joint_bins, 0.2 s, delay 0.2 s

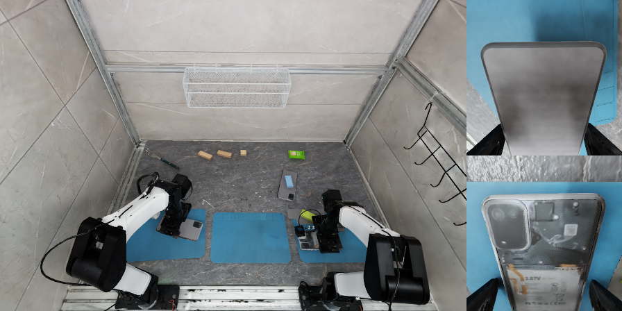R joints -4 78 37 -48 0 -95, 196 -321 19, 0 0 -100, 100 1 0, 92. L joints -20 84 54 -62 0 -94, 222 228 72, -3 0 -100, 97 -25 -3, 77. Camera -133 31 891, 66 -1 -75, 1 -100 1

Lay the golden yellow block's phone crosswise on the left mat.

128 128 128 128 128 128 254 129 129 115 140 128 116 154
